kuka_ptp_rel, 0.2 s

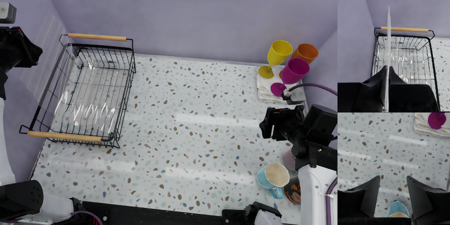R joints -19 61 56 -37 -20 -16, 296 -350 201, 77 9 -63, 11 -99 -1, 56. L joints 17 93 108 -39 19 6, 454 386 375, 92 -6 -39, -5 -100 3, 4. Camera 5 -14 867, 44 1 -90, 1 -100 0

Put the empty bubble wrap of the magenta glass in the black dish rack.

R: GRIP(56.5)
L: PTP_REL {A1 -0.71, A2 -0.63, A3 -4.15, A4 2.42, A5 -1.06, A6 0.20}
L: GRIP(0.3)
